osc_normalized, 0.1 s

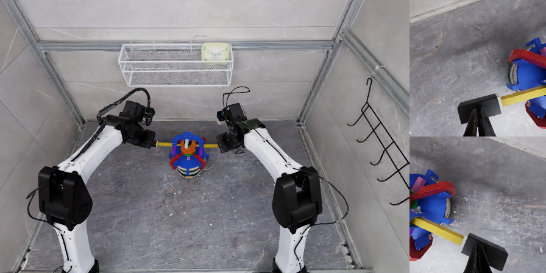R 458 -146 167, 48 17 -86, 35 -94 1, 0. L 478 164 166, 47 -15 -87, -34 -94 -2, 0. Camera -120 -51 885, 65 -1 -76, -2 -100 0

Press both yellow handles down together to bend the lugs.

[0.000, 0.000, 0.000, 0.000, 0.000, 0.000, 1.00, 0.000, -0.002, 0.002, 0.000, 0.000, 0.000, 1.00]
